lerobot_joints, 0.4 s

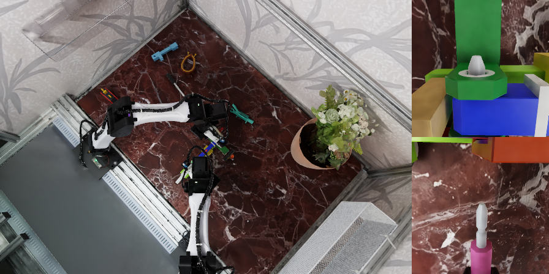R joints 45 89 59 -53 12 -47, 226 -124 75, 23 -6 -97, 97 3 22, 12. L joints -34 126 104 -59 12 55, 364 22 60, 1 -25 -97, -100 -2 -1, 24. Camera 179 -152 1166, 15 15 -98, 71 -70 0
{"right_j1.pos": 45.4, "right_j2.pos": 89.2, "right_j3.pos": 59.3, "right_j4.pos": -53.3, "right_j5.pos": 11.7, "right_j6.pos": -46.8, "right_grip.pos": 13, "left_j1.pos": -33.5, "left_j2.pos": 125.7, "left_j3.pos": 103.6, "left_j4.pos": -58.8, "left_j5.pos": 11.6, "left_j6.pos": 54.5, "left_grip.pos": 26}

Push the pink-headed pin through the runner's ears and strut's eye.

{"right_j1.pos": 47.3, "right_j2.pos": 90.8, "right_j3.pos": 61.0, "right_j4.pos": -51.4, "right_j5.pos": 12.7, "right_j6.pos": -43.6, "right_grip.pos": 0, "left_j1.pos": -33.5, "left_j2.pos": 125.7, "left_j3.pos": 103.6, "left_j4.pos": -58.8, "left_j5.pos": 11.6, "left_j6.pos": 54.5, "left_grip.pos": 0}
